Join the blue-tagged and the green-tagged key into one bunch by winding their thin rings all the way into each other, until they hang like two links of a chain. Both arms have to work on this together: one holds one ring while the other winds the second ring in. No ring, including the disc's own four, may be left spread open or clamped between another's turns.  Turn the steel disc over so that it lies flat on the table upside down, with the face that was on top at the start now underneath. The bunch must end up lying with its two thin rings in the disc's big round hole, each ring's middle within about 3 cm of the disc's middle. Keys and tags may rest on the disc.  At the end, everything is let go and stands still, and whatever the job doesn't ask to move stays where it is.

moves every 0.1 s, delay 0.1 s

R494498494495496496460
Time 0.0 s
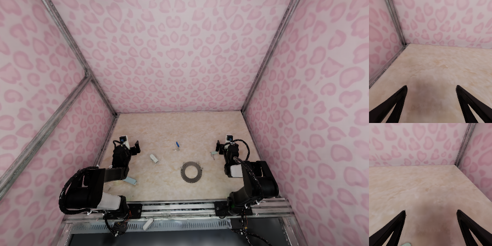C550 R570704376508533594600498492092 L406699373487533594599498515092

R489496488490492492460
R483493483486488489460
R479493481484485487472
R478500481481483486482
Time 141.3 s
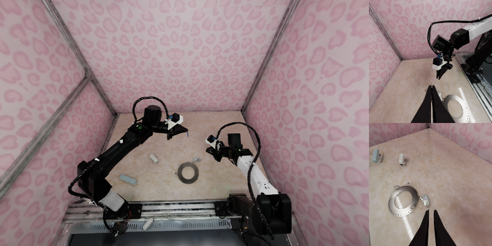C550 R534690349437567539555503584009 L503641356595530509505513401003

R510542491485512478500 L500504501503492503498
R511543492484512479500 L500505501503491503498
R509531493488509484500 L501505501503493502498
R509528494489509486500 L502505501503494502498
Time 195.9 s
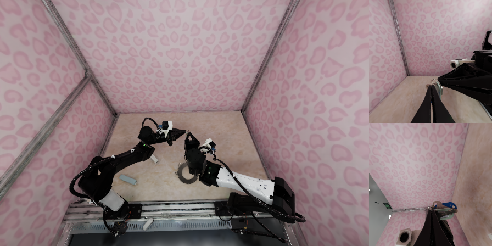C550 R505644353489505599495600494001 L501644357597486518519508402003

L500497499
L500498499
L500498499
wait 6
R499501500500500507500 L500499499501501498498
R499502500499500513500 L500499499501501497498
R498502499499499519500 L500499499501501496498
R498504500498499523500 L500500499501501495498
R497505500498499524500 L500501500502500494498
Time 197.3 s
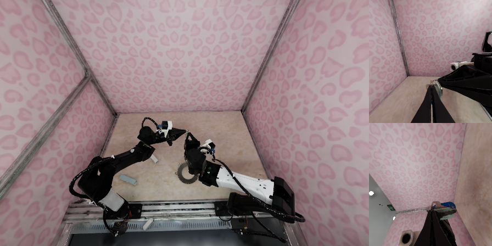C550 R505643353489504599483598494001 L501643357597484517519508402003

R498506500497499525500 L501504500501500494498
R497507500497499525500 L501505501501500494498
R497507500499498525500 L501505501500500494498
R497506500500498519500 L501504501500500495498
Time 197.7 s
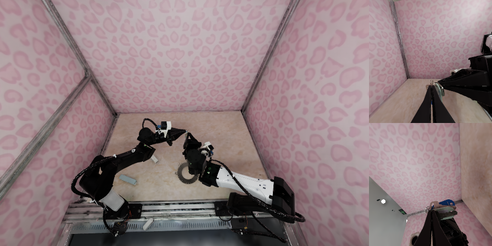C550 R505643353489503599463593493001 L501643357597480517519509402003

R497506500500498512500 L501505501500500496498
R497504500500498508500 L501503501501499496498
R497504500499498505500 L501504501501499497498
R497505501499498503500 L501505501
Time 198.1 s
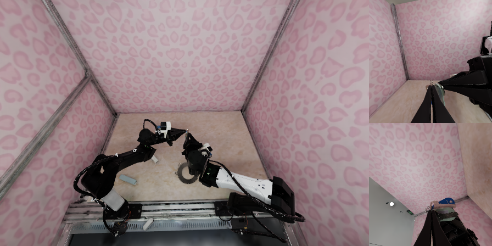C550 R505643353488501599455589493001 L501643356596478516519509402003

R497505501499498503500 L501504502
R497505501 L501504502
R498504500 L501504502
R498502500 L501503501
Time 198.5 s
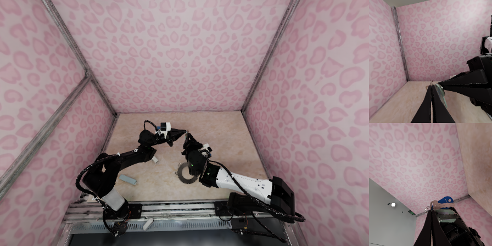C550 R505644353488501599453588493001 L501643356596476516519509402003

R498501500 L501502501
R498501500
R498501500
R498501500
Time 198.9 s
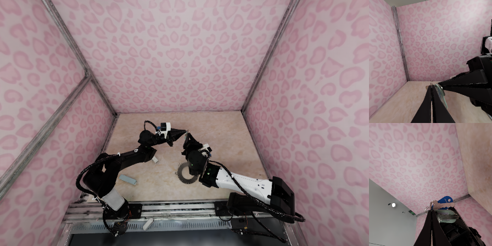C550 R505644353487502599452587493001 L501643357596476517519509402003

R498501500
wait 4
L500501500499500501514
L500501500499500501507
hold
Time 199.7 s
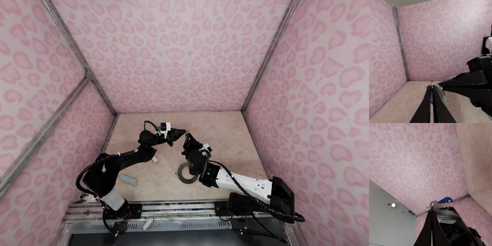C550 R503650353486507599459590488001 L502641354595474514518512402012

R504482499504502506500 L498509508495499503500
R509467499507504511500 L496515514493497504500
R509467499507504511500 L496515515493497504500
R508469500506504510500 L497515513493497504500
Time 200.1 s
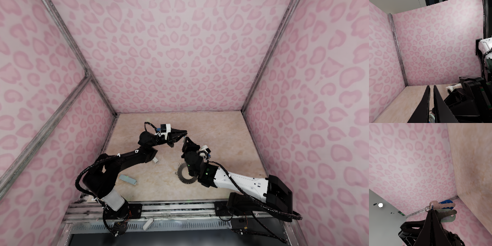C550 R503652353484508598461591486001 L502640353595473513517514402008

R506476500505504508500 L500514510493498504500
R503486501503503505500 L501512506495499503500
R502496500 L501509504496499502500
L501506503
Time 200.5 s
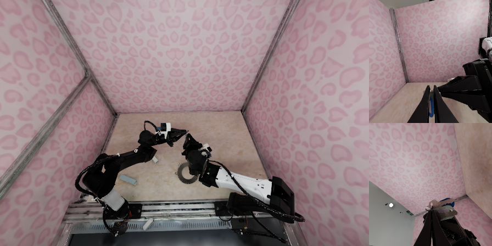C550 R505645353487503599454589491001 L502642355596476515517510402008

R498500500 L500506503
R497501500 L500504502
R497502500 L500503501
R497502500 L500503501
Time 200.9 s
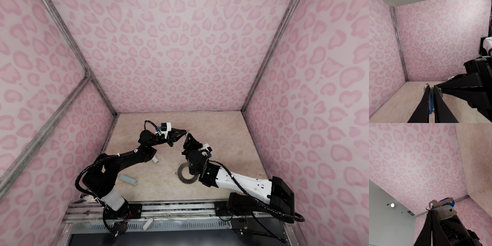C550 R505645353488502599453588492001 L502643355596477515518509402008

R497502500 L500503501
R498502500 L500503501
R498502500 L500503501
R498502500 L500502500
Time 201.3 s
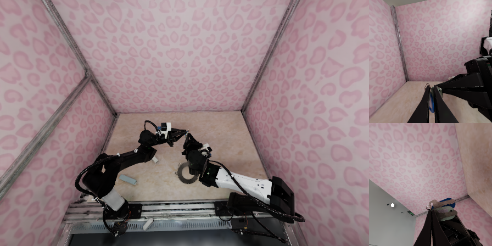C550 R505645353488502599453588492001 L502643356596477516518509402008

R498502500
R499502500
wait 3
L490504498501500508500
L482507497501499514500
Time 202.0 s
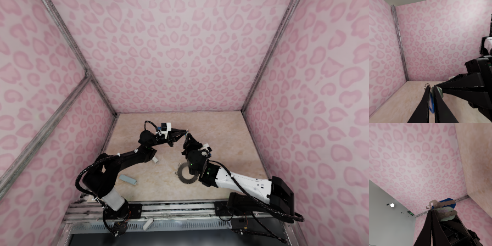C550 R505645353488503599454588492001 L501644356596478516519508402008

L481505496501499514500
R500500500502500492500 L487496491502501512500
R501499500503500485500 L496495489503502511500
R501498499505500479500 L499496490502502511500
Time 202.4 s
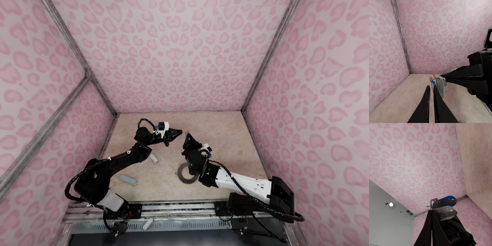C550 R504645353487502599459591493001 L496647357597491520521509403008

R500498499506500476500 L499490492503502510500
R501498499507501475500 L498483491504502509500
R501500499507502474500 L498481491505502509500
R502503499506502473500 L497482491505502509500
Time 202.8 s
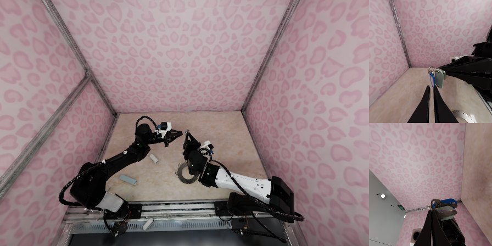C550 R503643353486499599480598499001 L496648357598502521521509403008

R502503499506503472500 L497483491505502509500
R503503499506503472500 L497484491504501509500
R503503499506503472500 L496483491504501509500
R504504499506504472500 L496482491504501509500
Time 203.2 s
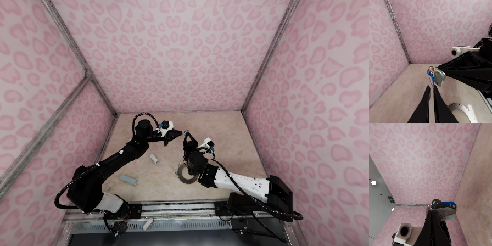C550 R503642352486495599506600505001 L496648356597512520519511402008

R504503499506504472500 L496481490505501509500
R504504499506505472500 L496482490504501509500
R504504499506505472500 L496482489504501509500
R504504498506505473500 L497482489504501509500
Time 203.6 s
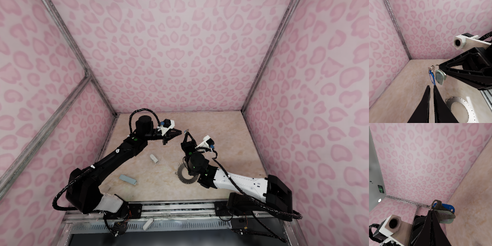C550 R502642352486492599531594512001 L495647357595522522519513403008

R505503498506505473500 L497482489504501509500
R505502498506506473500 L497483489504502506500
R505502499506506473500 L498484488504502503500
R504504499505506477500 L502486489503503501500
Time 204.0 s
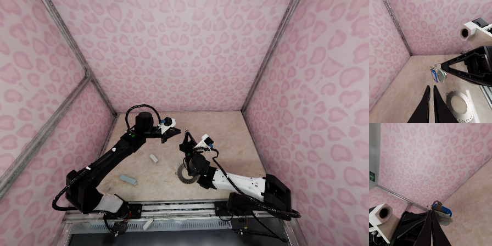C550 R503641352487489599555582516001 L494646357593530523519515403008

R504505499504505480500 L506485490504503499500
R505505499504504483500 L509482491505503498500
R505505499503504485500 L511482492505503498500
R505505500502503489500 L509482494505503498500
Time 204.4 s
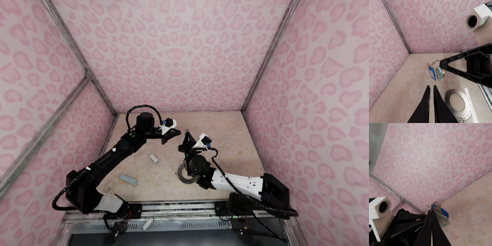C550 R503640351488486598569570518001 L495647356592531523519515403008

R504506500501503493500 L507482495505503497500
R504507500500502496500 L505484495504502497500
R503507500 L505484495504503497500
R503507500 L505484495504503497500
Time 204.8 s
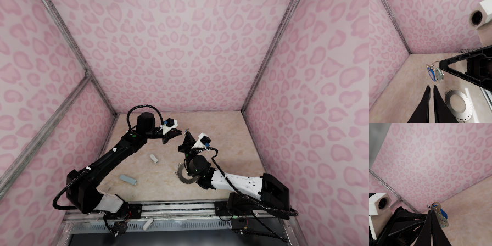C550 R503640351488485598573566519001 L495646356592531523519515403008

R504507500 L505484494504503497500
R503507500 L504484495504503497500
R503505500 L503487496503502498500
R502501501 L501491497502502499500
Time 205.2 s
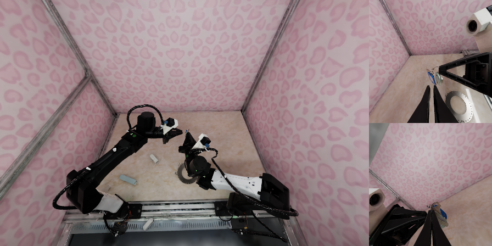C550 R504642351489486598574565518001 L496644356593530523518517403008

L501495496
L500498497
L500500497
L499500498
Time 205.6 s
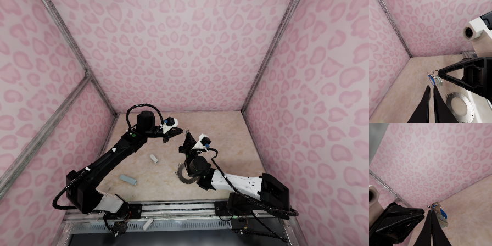C550 R504642351489486598574565518001 L497642355593528522517518403008

hold
hold
hold
hold
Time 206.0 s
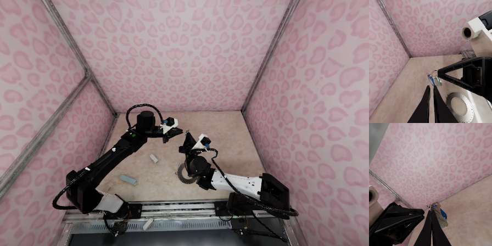C550 R504642351489486598574565518001 L497642355593529521516518403008

hold
hold
hold
L501498501504504504500
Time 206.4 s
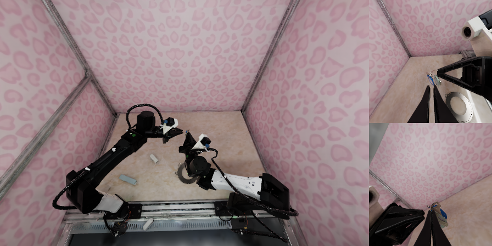C550 R504642351489486598574565518001 L497643355593529521516518403008

L502498502507509508500
L503499503510513511500
L503511503509515515500
L502520502507516517500
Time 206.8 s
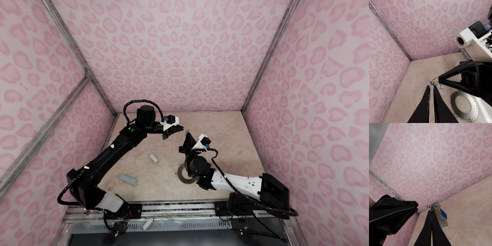C550 R504642351489486598573566518001 L499635355593532516505531405008

L500522502507517517500
L499522500507518517500
L497522499507518517500
L496521498507519517500
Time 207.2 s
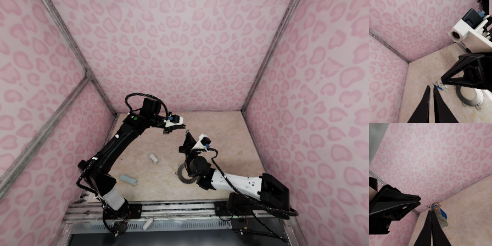C550 R504642351489486598573566518001 L501634357590543506484544412008

L495522498506519517500
L494524496502514513500
L493527493496509511500
L492527492493504508500
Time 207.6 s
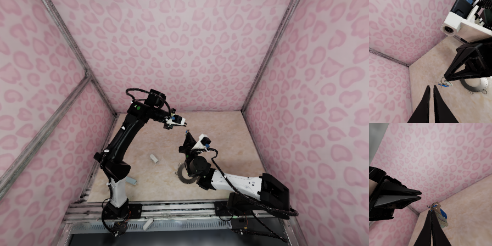C550 R504642351489486598573566518001 L501635358585552497467550420008

L495519497494502505500
L497517501494500504500
L498516501494500503500
L499514502495499503500
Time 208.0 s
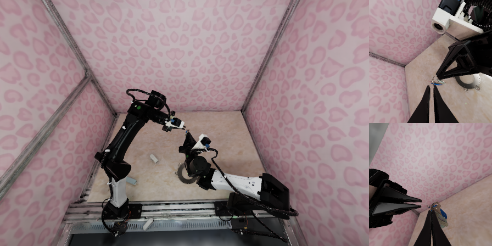C550 R504642351489486598573566518001 L500636356584554495464548420008

L499512504496499502500
L499507504497499501500
L500504503
hold
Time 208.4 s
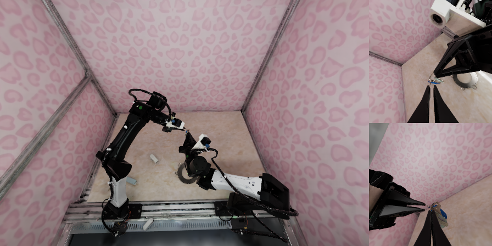C550 R504642351489486598573566518001 L500640357583556494463545418008

hold
L501498499
L501498499
L501498499
L501497500
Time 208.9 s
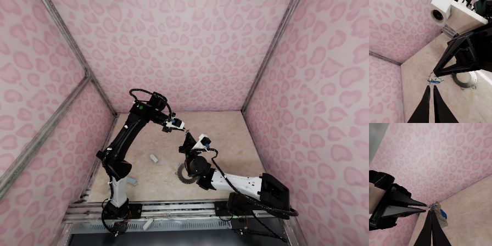C550 R504642351489486598573566518001 L500641357582556493463544418008

L501496499
L501496499
L501496499
L500496499
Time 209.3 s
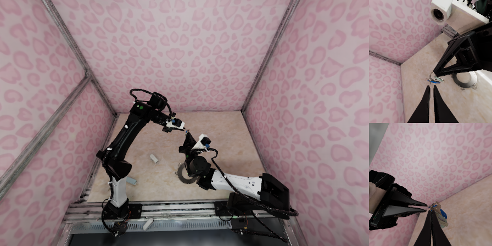C550 R504642351489486598573566518001 L500641357582556493463544418008

L500497499
L502496499
L503495499
L504496499
L504501500
L505506500
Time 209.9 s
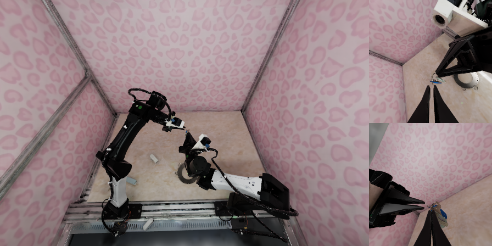C550 R504642351489486598573566517001 L500639357583555495464546418008

L507507500
L506507500
L504507500
L503506501
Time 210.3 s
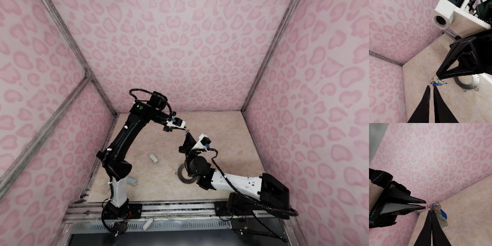C550 R504642351489486598573566518001 L501639357583555494464546419008

L502507500
L502507500
L502507500
L501504500
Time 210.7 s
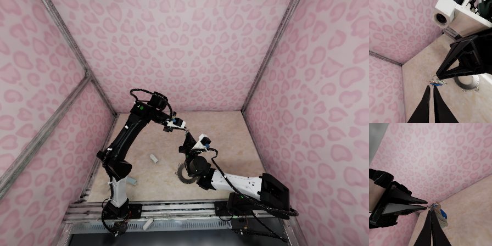C550 R504642351489486598573566518001 L501640357583555494464545418008

L501503500
L500503501
L500503501
L500502501
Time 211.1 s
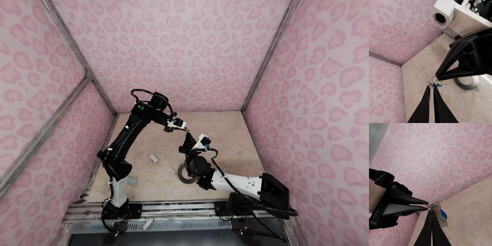C550 R504642351489486598573566518001 L502640357583555494464545418008

L500502501
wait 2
L500502501
L500503502
L500503501
L501502501
hold
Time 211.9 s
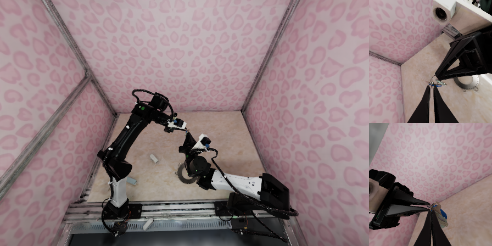C550 R504642351489486598573566518001 L502642357583556493464544418008

hold
L500498500
L499498500
hold
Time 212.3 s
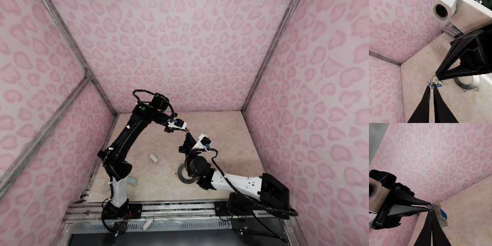C550 R504642351489486598573566518001 L502642358583556494464544418008

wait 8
L499498499
L498498498
L498498498
L499497498
L499496498
L499496498
L499496498
L499496498
L499496498
L499496498
L499496498
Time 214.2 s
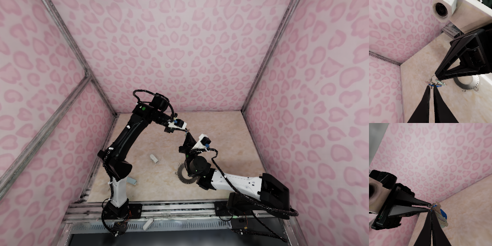C550 R504642351489486598573566518001 L502642357582556493464544418008

L499496498
L500496499
L500497499
hold
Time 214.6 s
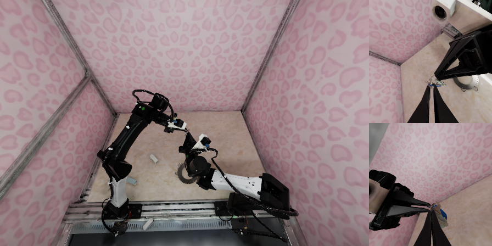C550 R504642351489486598573566518001 L502641357583556494464544418008

hold
hold
hold
L500501500500500500492
L500501500500500500492
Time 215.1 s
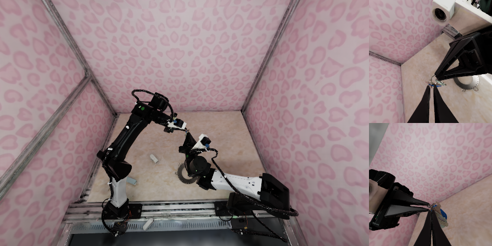C550 R504642351489486598573566518001 L502641357583556494464544418003

hold
hold
hold
hold
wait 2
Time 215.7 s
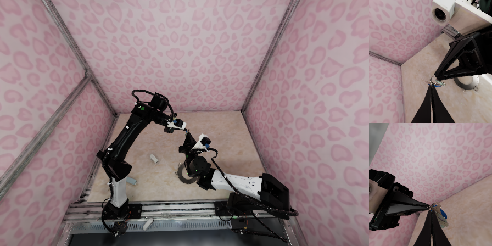C550 R504642351489486598573566518001 L502641357583556494464545418002

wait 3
R501501500503497504500 L500502500497497496499
R501502500506494508500 L500502500493493491499
R501502500508491513500 L500502499490490487499
R504499501508491518500 L502498500488489483499
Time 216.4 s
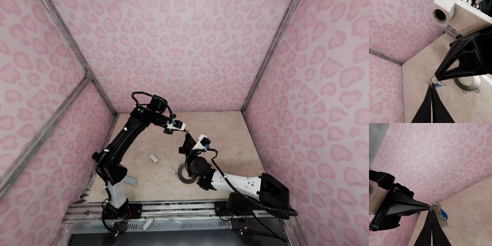C550 R502644351484484597572566523001 L500644357585552498471544415002

R507495501507492522500 L505494500487489481499
R509492501506493525500 L506490499486490480499
R510491501504495526500 L506489499486490479499
R509492501501495527500 L506490498486491479499
